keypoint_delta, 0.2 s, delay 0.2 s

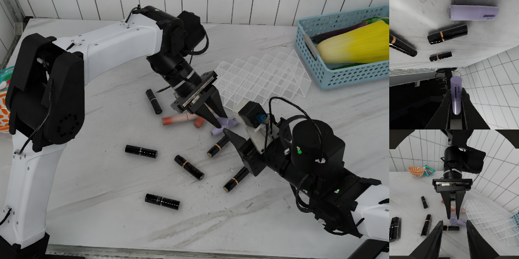R 77 563 401, -62 23 75, 71 -25 66, 45. L 46 601 444, 65 62 -44, 70 -25 67, 17. Camera 728, -1 82 57, 100 1 0

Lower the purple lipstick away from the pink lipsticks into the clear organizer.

R490519517500495499492498494 L499502499495503494504499503
